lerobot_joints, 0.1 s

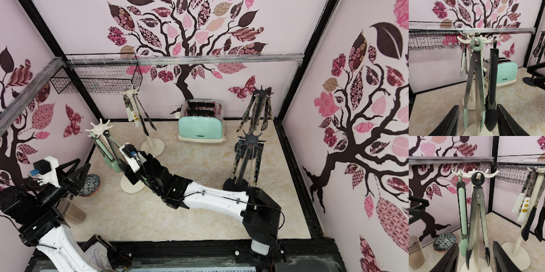R joints 66 99 78 19 17 1, 254 181 338, 64 77 -3, 77 -64 0, 42. L joints 51 37 40 -7 77 4, 226 327 340, 90 -43 -1, -43 -90 -1, 45. Camera -108 -95 883, 64 0 -77, -2 -100 -2
{"right_j1.pos": 66.4, "right_j2.pos": 98.9, "right_j3.pos": 78.1, "right_j4.pos": 18.6, "right_j5.pos": 16.7, "right_j6.pos": 1.0, "right_grip.pos": 45, "left_j1.pos": 51.3, "left_j2.pos": 36.8, "left_j3.pos": 39.7, "left_j4.pos": -6.9, "left_j5.pos": 76.7, "left_j6.pos": 3.6, "left_grip.pos": 49}

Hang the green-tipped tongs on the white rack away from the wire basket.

{"done": true}
